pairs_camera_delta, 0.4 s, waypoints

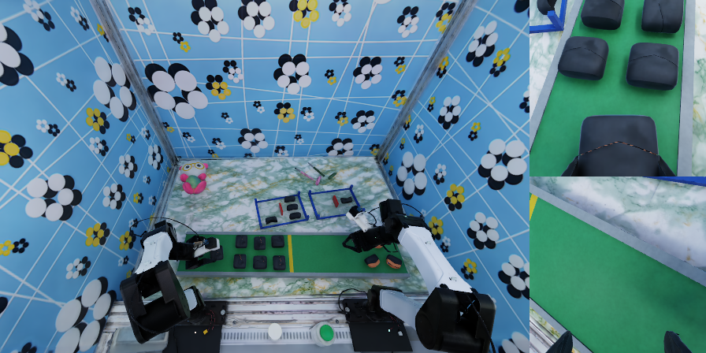R 324 243 804, -44 41 80, 84 -14 53, 66. L -198 289 808, 67 31 67, 18 81 -55, 52. Camera 893, -1 -63 -77

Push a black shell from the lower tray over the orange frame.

R: position x=+51 y=+43 z=+1 rotation rx=+2.8 ry=+10.0 rz=-5.9 grip=+1 | L: position x=+10 y=+32 z=+6 rotation rx=-5.5 ry=+2.4 rz=-1.3 grip=-14
